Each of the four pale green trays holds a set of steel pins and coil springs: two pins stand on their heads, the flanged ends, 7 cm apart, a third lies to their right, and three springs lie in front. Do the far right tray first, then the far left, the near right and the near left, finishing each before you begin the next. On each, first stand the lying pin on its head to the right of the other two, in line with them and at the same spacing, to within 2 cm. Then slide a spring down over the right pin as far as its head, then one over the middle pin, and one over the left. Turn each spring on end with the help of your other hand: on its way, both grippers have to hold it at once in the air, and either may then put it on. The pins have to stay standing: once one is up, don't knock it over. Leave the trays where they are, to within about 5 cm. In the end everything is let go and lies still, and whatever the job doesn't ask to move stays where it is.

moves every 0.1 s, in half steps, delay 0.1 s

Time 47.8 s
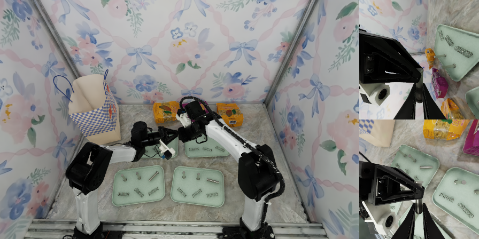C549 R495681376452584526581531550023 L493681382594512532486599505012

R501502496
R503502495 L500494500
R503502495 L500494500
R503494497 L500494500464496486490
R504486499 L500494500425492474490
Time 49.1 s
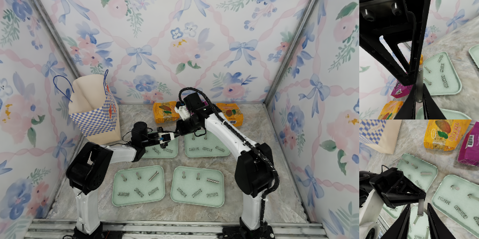C549 R493674380452583529581530550032 L493681382594512531519557420011

R495510512 L499494498400490465490
R497514511495498497500 L501494498385488459490
R500514506495498497500 L501494498411492468490
R501516504493498498500 L501494498444494479490
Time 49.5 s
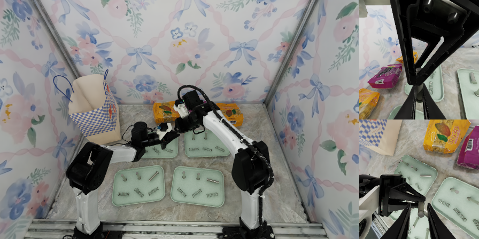C549 R492674383452583529581530550032 L493681382594512531530510405011

R501514502 L500494500474498489490
R501512502 L500494500488498495490
R502512499 L500494500
R501512498 L500494500
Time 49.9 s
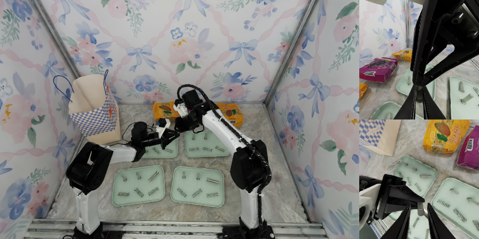C549 R492674384452583528581530550032 L493681382594512531532491406012

R501510498 L500494500
R499510498 L500494500
R499506498 L500494500
L500494500
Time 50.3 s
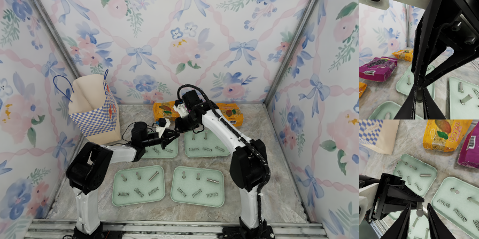C549 R492675384452584526581531550032 L493681382594512531533489406012

L500494500
L499494498
L499494498
L499494498
L499496498
L499494498
R500500500502500499467 L499496498
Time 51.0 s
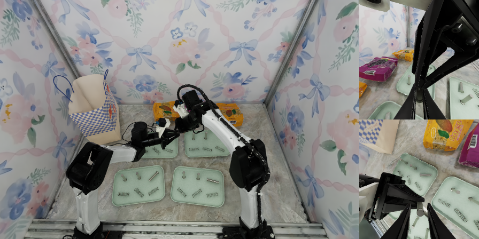C549 R492675383452584526581531550032 L493681382594512532533490406012

R500500500502500499467 L499496498
R500500500501500502487 L499496498
R498500499501500502489 L499496498
R498500499501500502489
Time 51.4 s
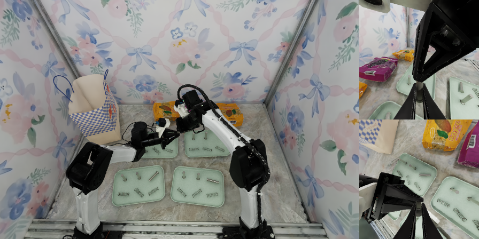C549 R492676384452584526581531550011 L493681382594512532533490406012

R498500499501500502489
L498496499502502499520
L495496497502502499520
L476496490500502500516
R500496500 L457498484
R521496506503508495490 L436502475500504508500
